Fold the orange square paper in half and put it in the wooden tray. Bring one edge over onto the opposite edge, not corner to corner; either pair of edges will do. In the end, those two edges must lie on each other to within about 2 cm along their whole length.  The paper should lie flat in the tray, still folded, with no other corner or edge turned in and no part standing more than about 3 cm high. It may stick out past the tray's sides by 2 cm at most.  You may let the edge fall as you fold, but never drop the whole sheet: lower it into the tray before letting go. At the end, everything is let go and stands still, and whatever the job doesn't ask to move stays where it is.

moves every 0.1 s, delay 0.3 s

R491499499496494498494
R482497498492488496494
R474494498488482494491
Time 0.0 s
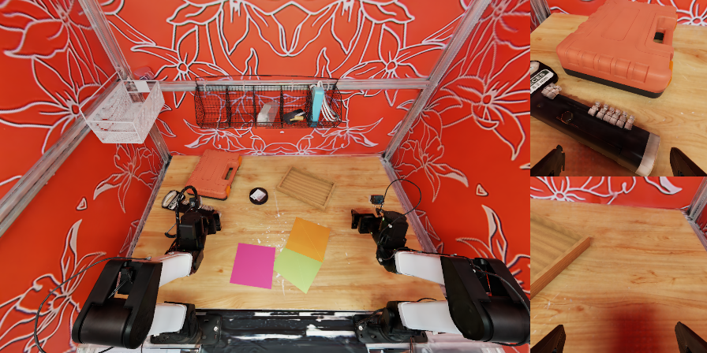C550 R594680357506544590600492498087 L438681356489547588599498513087

R469489500488479493494
R468493498486477492492
R467500493483477492494
R467503490482477492491
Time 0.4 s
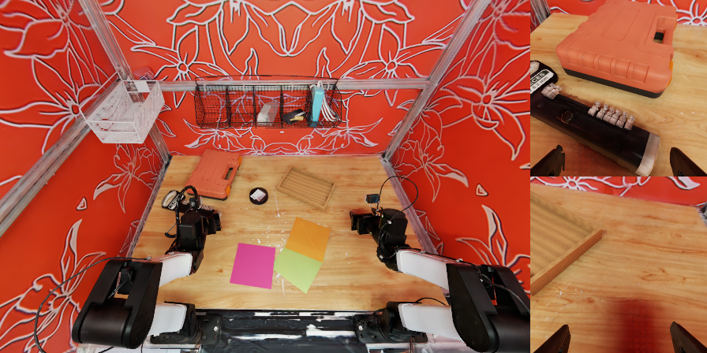C550 R590679357499550587599489508078 L438681356489547588599498513087

R467500490482477492494
R468499489483477492492
R469499489483477492494
R469503488482477492491
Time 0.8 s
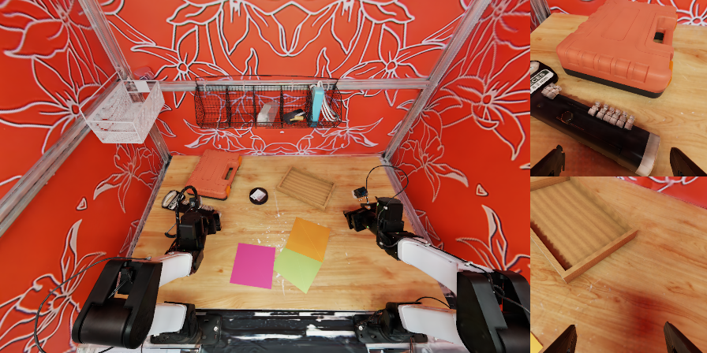C550 R581677357485561578594484531067 L438681356489547588599498513087

R469505486481477492494
R469504486481477492491
R470502485481477492494
R471502485481477492491
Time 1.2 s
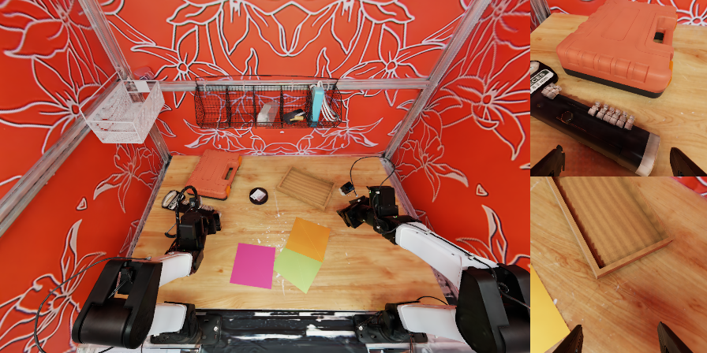C550 R572674356475572565583482552057 L438681356489547588599498513087

R472503484481477492494
R472511483481478493492
R472518482482479493495
R474527481483482494493
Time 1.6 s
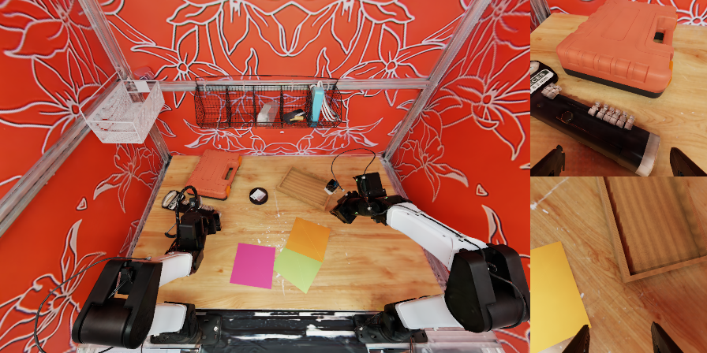C550 R563673356470583547568484571046 L438681356489547588599498513087

R477530483486485495500
R482526487489489497500
R485520491492491498500
R487514495494493499500
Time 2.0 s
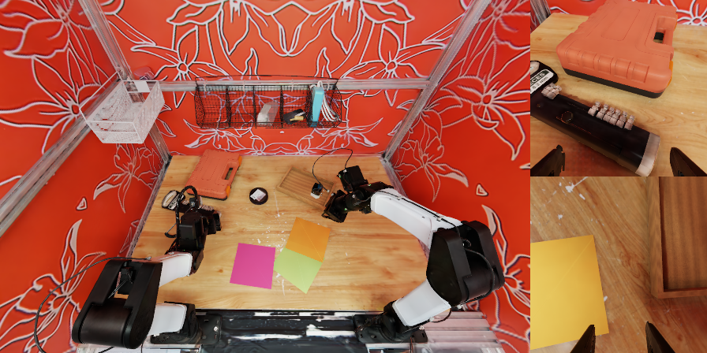C550 R555679354469591528552491585038 L438681356489547588599498513087

R488511496496494500500
R489509497496495500500
R490508497496495500500
R490508498497496500500
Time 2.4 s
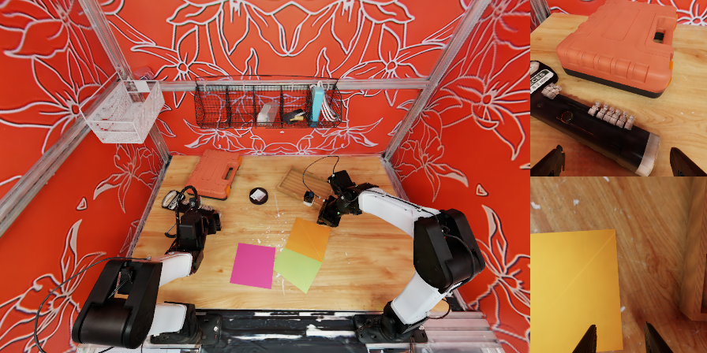C550 R551686351471594519545496589036 L438681356489547588599498513087

R491507498497496501500
R491507498497496501500
R492506498497496501500
R492504498497497501500
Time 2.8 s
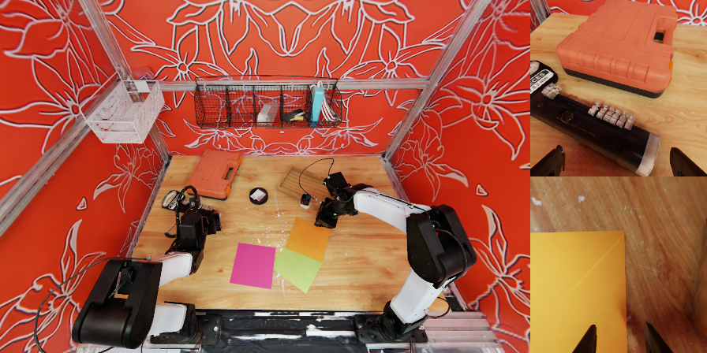C550 R549690351471594516542497591036 L438681356489547588599498513087

R493501498498497501500
R493498499498498501500
R494498499
R494499499
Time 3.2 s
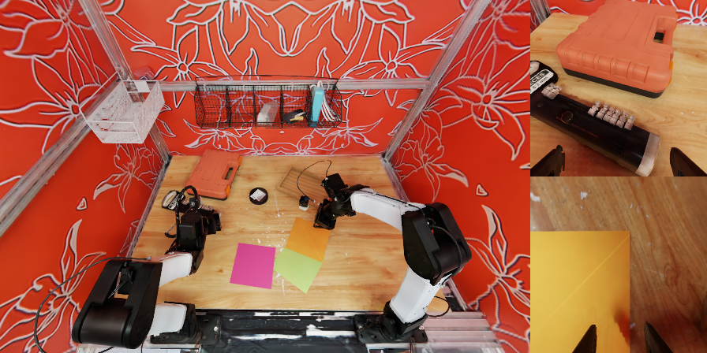C550 R549692350472595514540498591036 L438681356489547588599498513087

R495500497498498501500
R496501496497498501500
R498501496
R499500497
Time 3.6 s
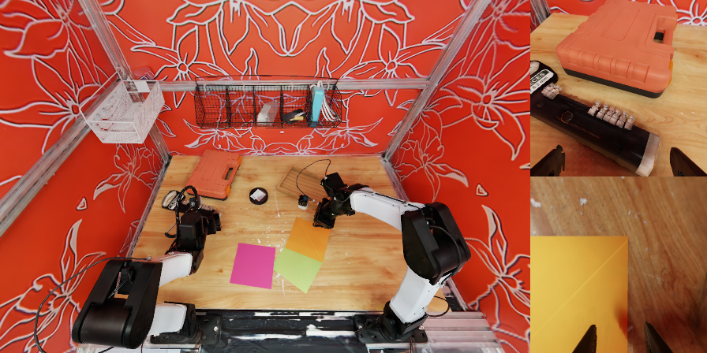C550 R548691351471595515540498592036 L438681356489547588599498513087

R500500498
hold
hold
hold
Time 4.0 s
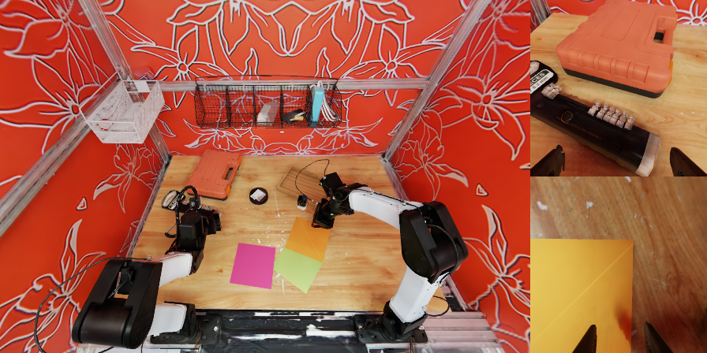C550 R547691351470595513539500592036 L438681356489547588599498513087

hold
R502502502
R503504504501501500500
R503506504
R504508504
R504509505
R504508505
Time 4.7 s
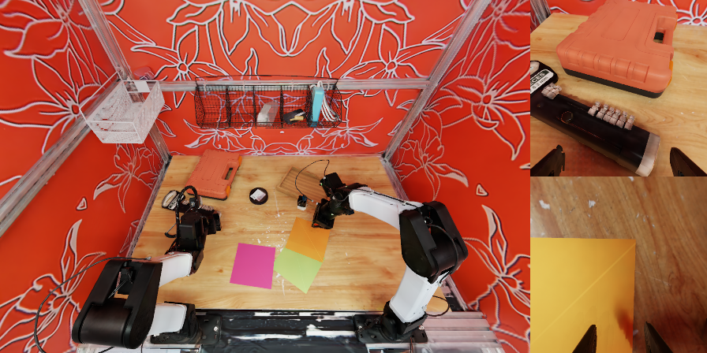C550 R547692350470595512538500592036 L438681356489547588599498513087

R504509505
R505510504
R505509504
R506511503
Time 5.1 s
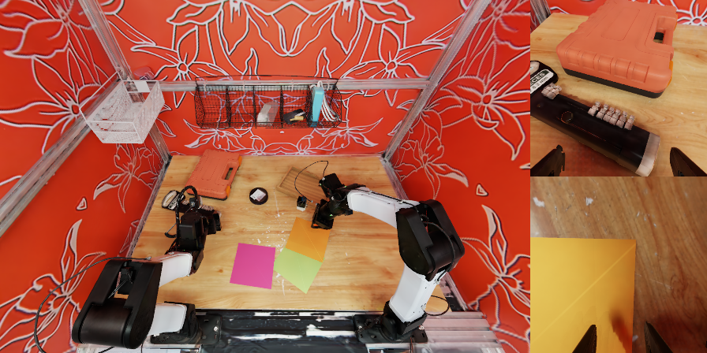C550 R547693351470595512538500593036 L438681356489547588599498513087

R506513501
R506512500
R506514498
R506515498
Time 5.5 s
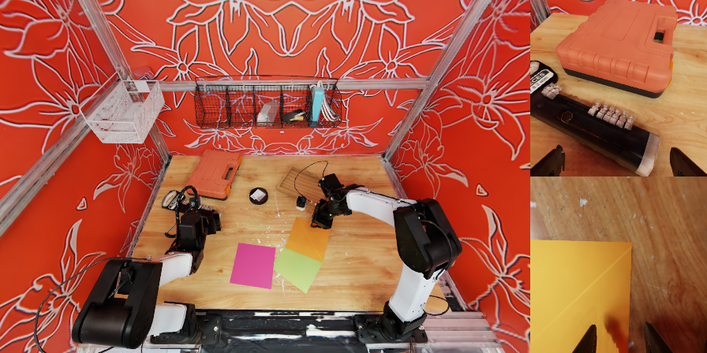C550 R546695352470595513537499593036 L438681356489547588599498513087

R506514498
R506514498
R506514498
R507514498
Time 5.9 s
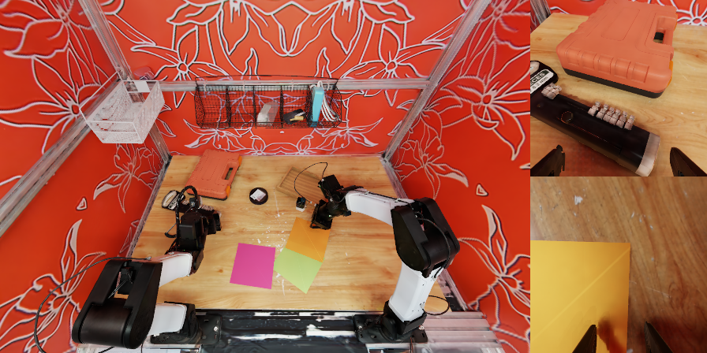C550 R546697352470594513537499593036 L438681356489547588599498513087

R507516497
R500500500500500500500
hold
hold
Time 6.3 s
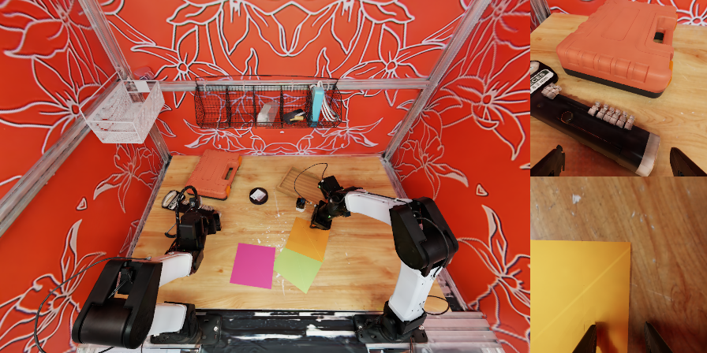C550 R546698353469594513537499593036 L438681356489547588599498513087

R502501501
R502503501500501500493
R502504501500501500493
R502504500500501500466
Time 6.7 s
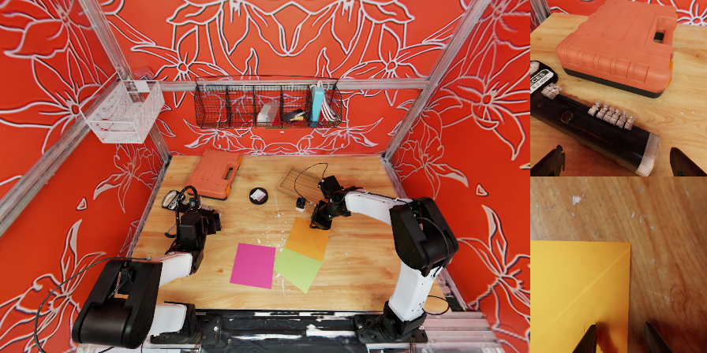C550 R546697353469594513537499593036 L438681356489547588599498513087

R502504500500500500469
R503505500500501499488
R503505498499501499492
R503505497499501499492
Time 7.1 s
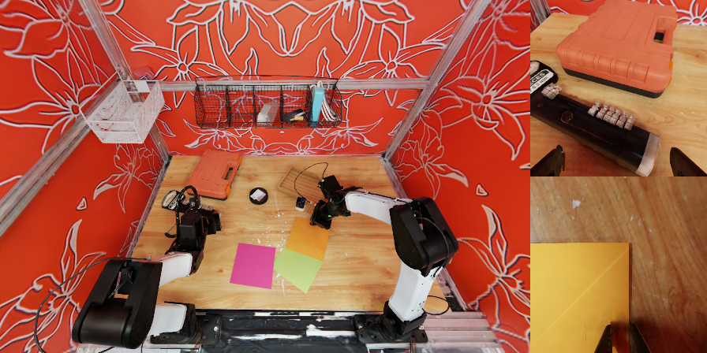C550 R546697353468594514537499593010 L438681356489547588599498513087

R503505497499501499492
R503505497
R503505497
R502504497
R502504497
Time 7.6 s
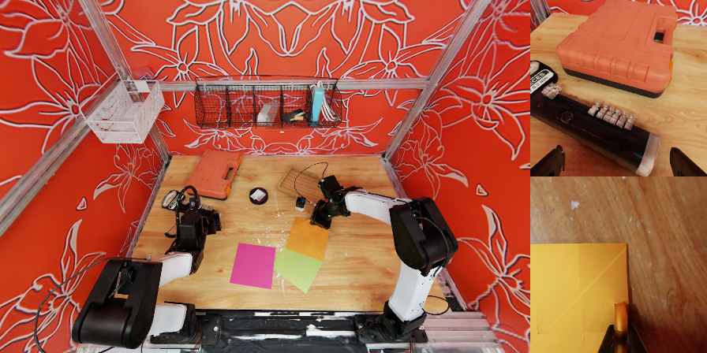C550 R546697353468594514537499593008 L438681356489547588599498513087

R502503497
R502503497
R502503497
R502503497
R503484503503501497492
R503465509507502495492
R504447516511503493492
R503430522514503493492
R499419526518503495492
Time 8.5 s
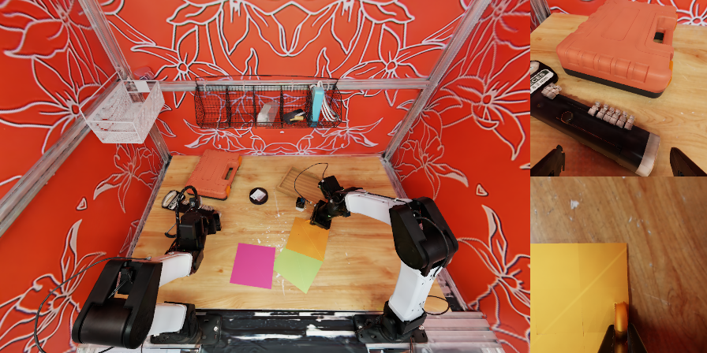C550 R546697353468594514537498593008 L438681356489547588599498513087

R500417525518503495492
R502421521516503494492
R503425521515504494492
R504433526516504494492
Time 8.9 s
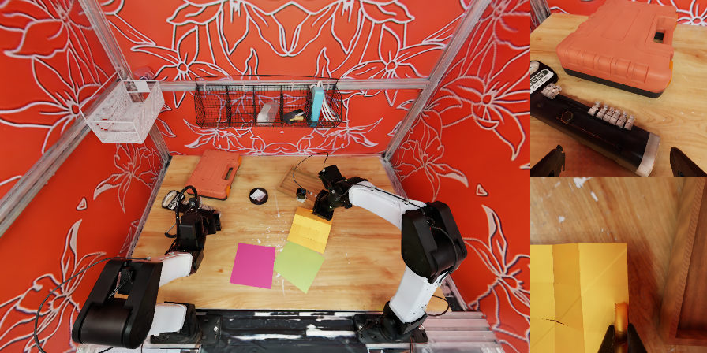C550 R547683359476594525538486591008 L438681356489547588599498513087

R505440531517504493492
R506454538518504493492
R506468544519503492492
R505482542516502493492
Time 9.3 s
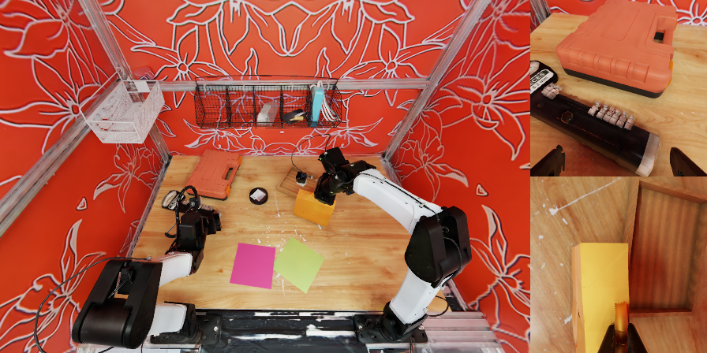C550 R548665367483591538539471587008 L438681356489547588599498513087

R504487547516502493492
R504482553519502494492
R503476557522502495492
R505475559522503495492
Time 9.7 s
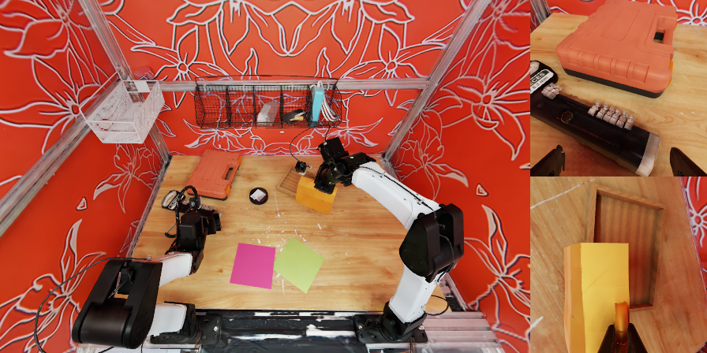C550 R549661377491587549539458582008 L438681356489547588599498513087

R507476559522503496492
R507476556521503496492
R506476543517502497492
R504475538515502498492
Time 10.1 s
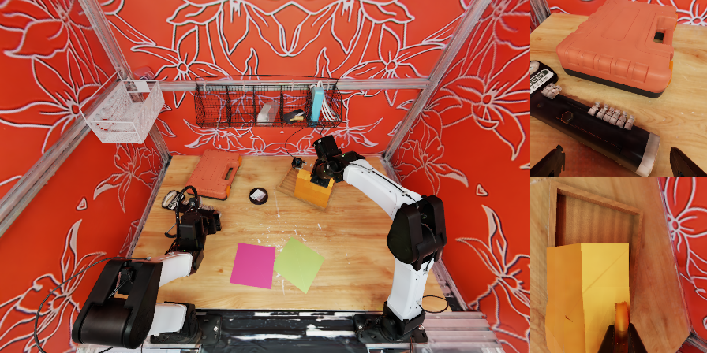C550 R549662390497581558535446577008 L438681356489547588599498513087

R503474535514502499492
R504476533513502500492
R505479530512502500492
R505480526511501500492
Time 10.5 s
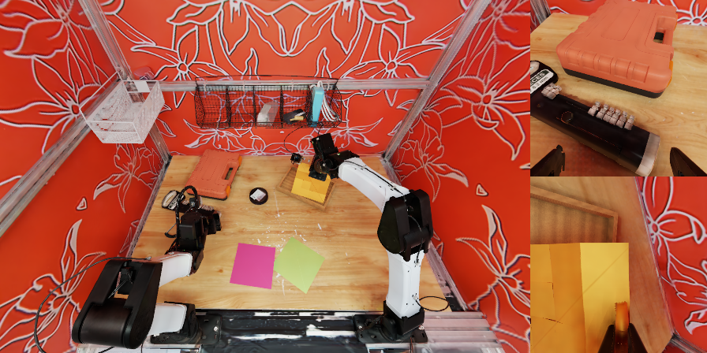C550 R550664400501576565534438571008 L438681356489547588599498513087

R504478524511501500492
R503477523511501501492
R502476523510501501492
R503477523510502501492
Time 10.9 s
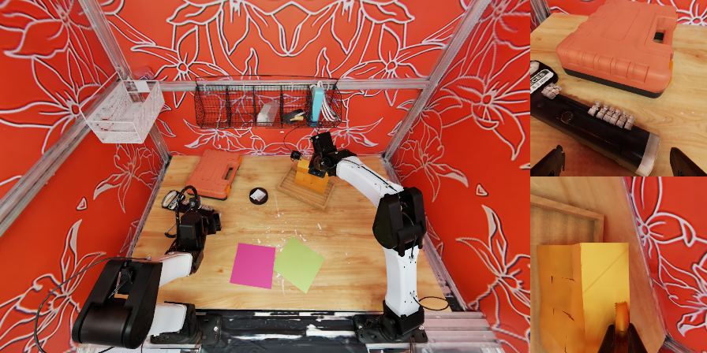C550 R551664405502573568533435569008 L438681356489547588599498513087

R503478521510502501492
R503478516509502501492
R503478514508501501492
R503477513508501501492
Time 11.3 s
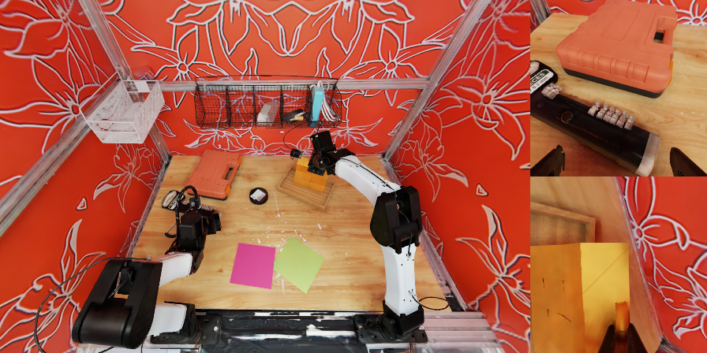C550 R551664408502572570533434567008 L438681356489547588599498513087

R502477513508501501492
R502477513508501501492
R502480512507501501492
R502487508505501501492
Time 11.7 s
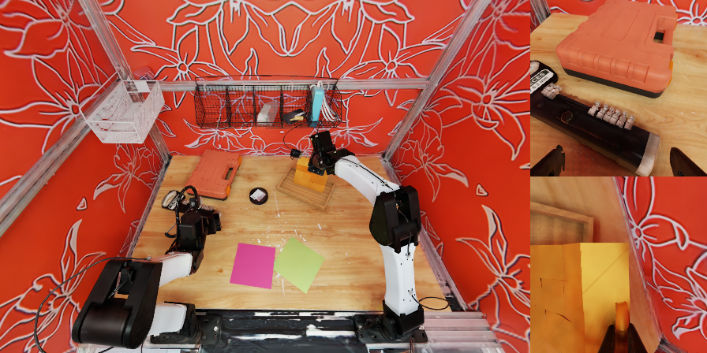C550 R551664409503571570533433567008 L438681356489547588599498513087

R501494503
hold
hold
hold
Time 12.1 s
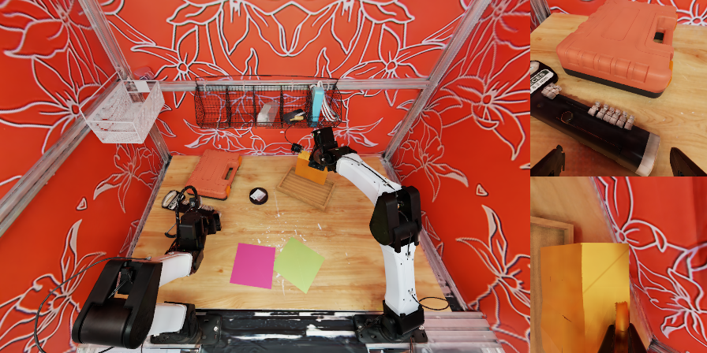C550 R552659412503566575534429562008 L438681356489547588599498513087

hold
hold
hold
R496514493498500502492
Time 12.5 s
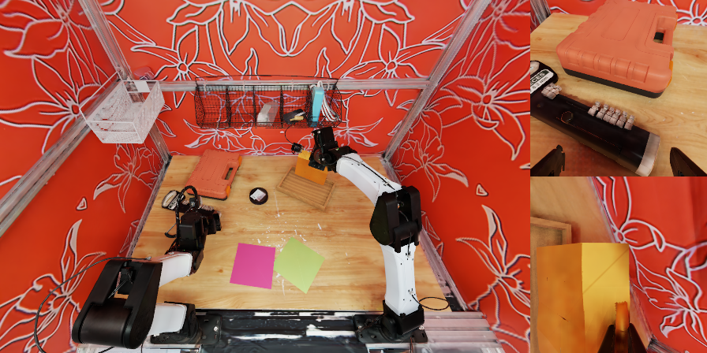C550 R552659413503566575534429561008 L438681356489547588599498513087

R492527487496500503492
R489539482493500505492
R488537480493500507492
R486530487494500509492
R486529492494499509492
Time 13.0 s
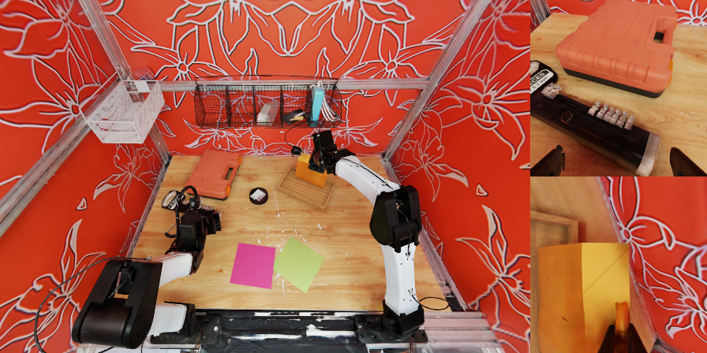C550 R553668410504570571534432565008 L438681356489547588599498513087

R488517496497499508492
R492525499494499507492
R496531500492499506492
R498534501491499506492
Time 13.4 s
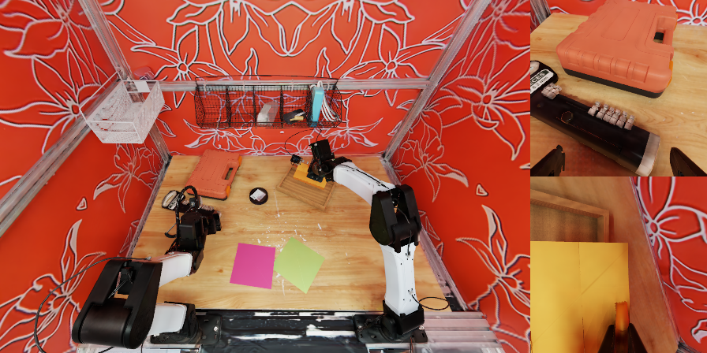C550 R551674408501573569538436567008 L438681356489547588599498513087

R498524501493500506492
R500515502495501505492
R500509502496501505492
R499509502496500504492
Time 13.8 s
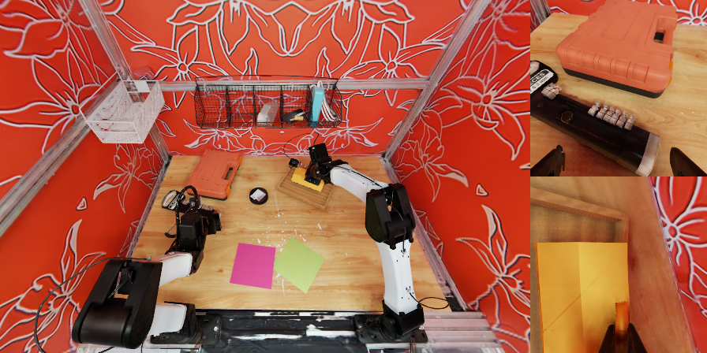C550 R550683408497577564539442571008 L438681356489547588599498513087

R500513500495500504492
R501516499494500504492
R501516498494500503492
R500515498494500503492
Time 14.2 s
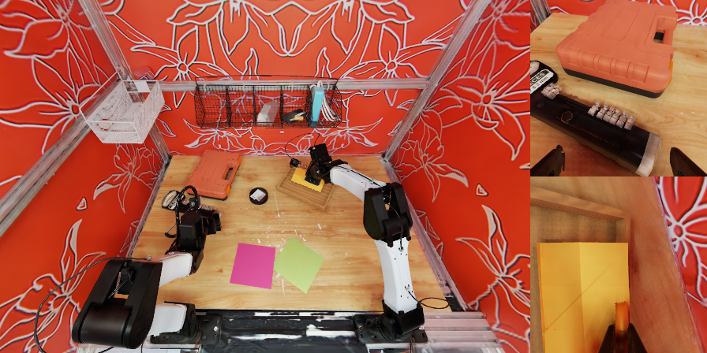C550 R550684410496577563541443571008 L438681356489547588599498513087

R500511497495500503492
R499508497496500503492
R499506496496500503492
R499506496497500502492
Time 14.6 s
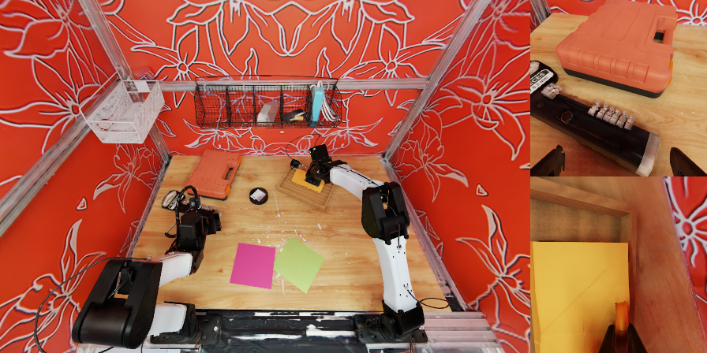C550 R550688410495579561542446573008 L438681356489547588599498513087

R500506496497500502492
R500506497497500502492
R500506497497500502492
R500505497497500501492
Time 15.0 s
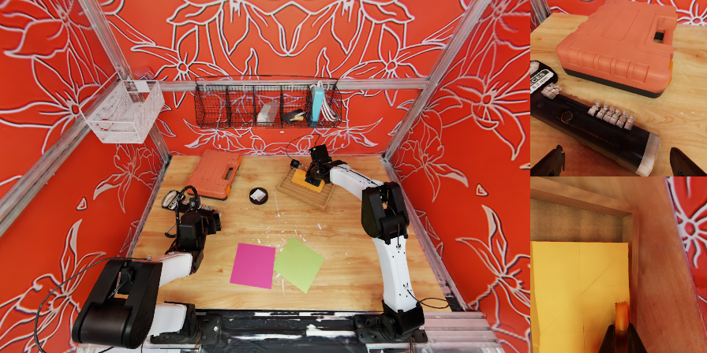C550 R550688410494579561542446573008 L438681356489547588599498513087

R500503498
hold
hold
hold
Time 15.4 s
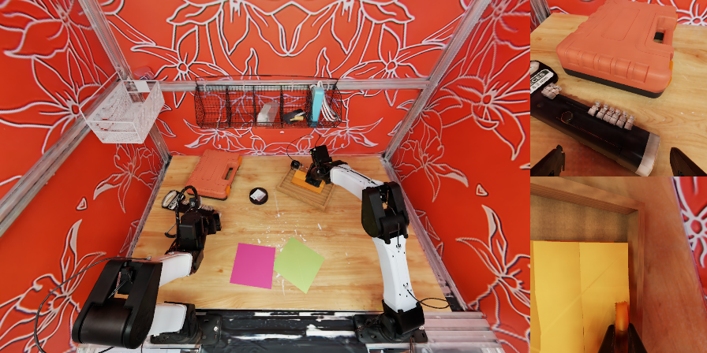C550 R550690410493580559543449575008 L438681356489547588599498513087

hold
R500498500501500500518
R500497500501500500518
R500482496501500500525
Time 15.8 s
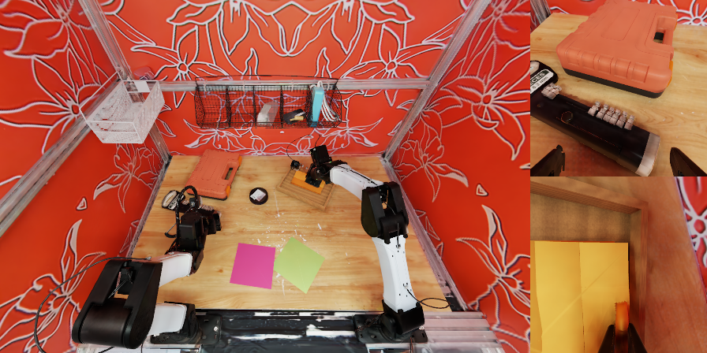C550 R550690409493581558543450575008 L438681356489547588599498513087

R501467492500500500511
R502448484501500500523
R502428479502500501518
R501432484505500501526
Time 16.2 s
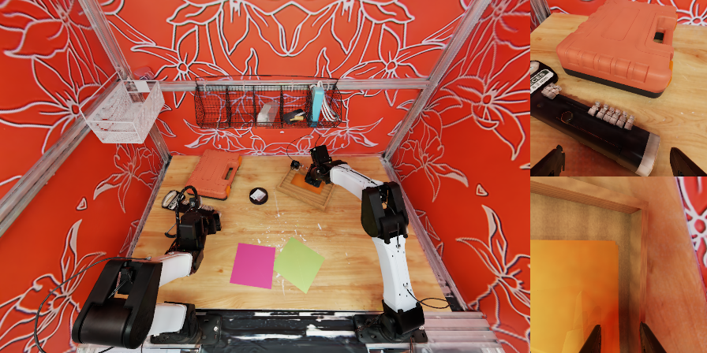C550 R551690409493582557543450576032 L438681356489547588599498513087

R501427481505500501517
R501430477504500501509
R501449479
R501463485
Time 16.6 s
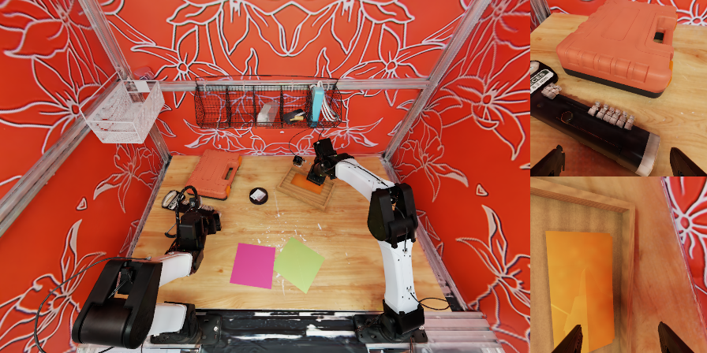C550 R552677405493582557543451576064 L438681356489547588599498513087

R499475491
R499484493
R498484494
R498483496
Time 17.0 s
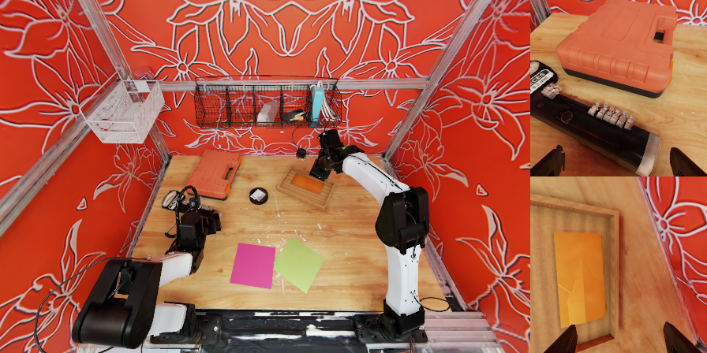C550 R553666401493581558544450575068 L438681356489547588599498513087

R498483497
R497485497
R497491498
R498498499
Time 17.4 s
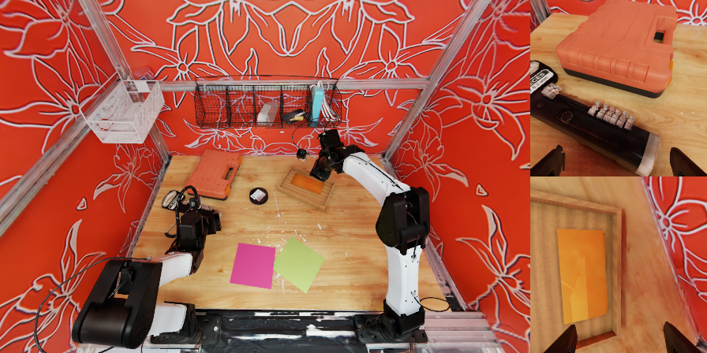C550 R553665400493582557544451575068 L438681356489547588599498513087

R500505500
R502507501
R502507501
R501506500
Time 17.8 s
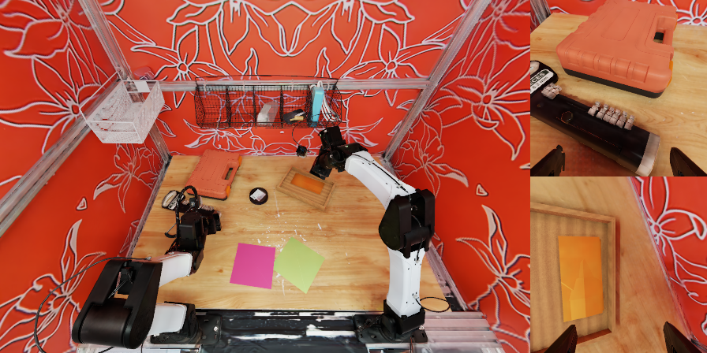C550 R552660399492580560544449574068 L438681356489547588599498513087

R501506501
R501506500
R501506500
R501506500
R501504501
R500503501
R500503501
R500503501
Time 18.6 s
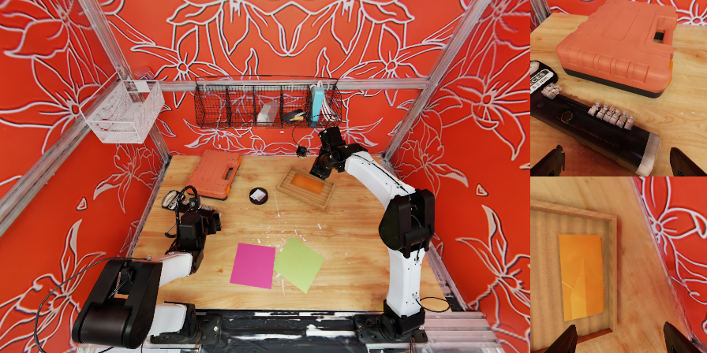C550 R552661399492580559544449574068 L438681356489547588599498513087

R501503501
R500503501
R500503501
R500503501
R500503501
R500502500
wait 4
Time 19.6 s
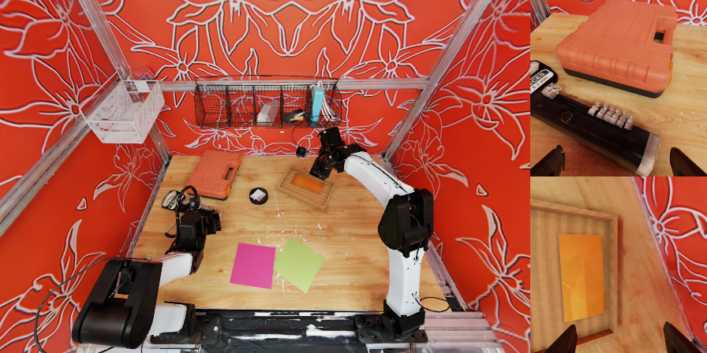C550 R552662399492580559544449575068 L438681356489547588599498513087

hold
hold
hold
hold
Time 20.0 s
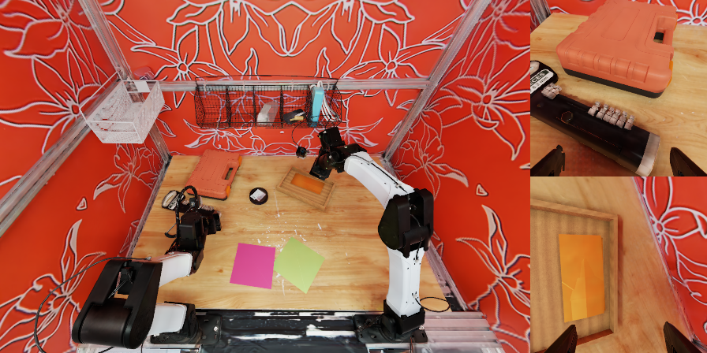C550 R552662399492580559544449575068 L438681356489547588599498513087

done
